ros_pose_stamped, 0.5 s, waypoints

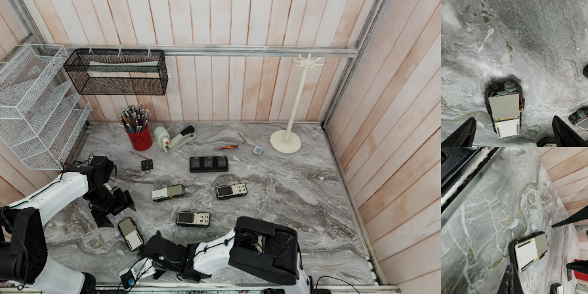R 127 172 48, 27 78 -57, 65 28 70, 1. L 250 256 61, -2 -21 -98, 58 -80 16, 81. Camera -120 -73 870, 64 -1 -77, -1 -100 0
right_pose: {position: {x: 0.1268, y: 0.1718, z: 0.0480}, orientation: {x: -0.379, y: -0.800, z: -0.463, w: 0.050}}
right_gripper: {position: 0.0007}
left_pose: {position: {x: 0.2497, y: 0.2556, z: 0.0607}, orientation: {x: 0.948, y: 0.302, z: -0.041, w: 0.097}}
left_gripper: {position: 0.0811}

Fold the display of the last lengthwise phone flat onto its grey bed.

right_pose: {position: {x: 0.1342, y: 0.1734, z: 0.0514}, orientation: {x: -0.389, y: -0.791, z: -0.469, w: 0.045}}
right_gripper: {position: 0.0000}
left_pose: {position: {x: 0.2395, y: 0.2575, z: 0.0587}, orientation: {x: 0.945, y: 0.308, z: -0.063, w: 0.085}}
left_gripper: {position: 0.0819}
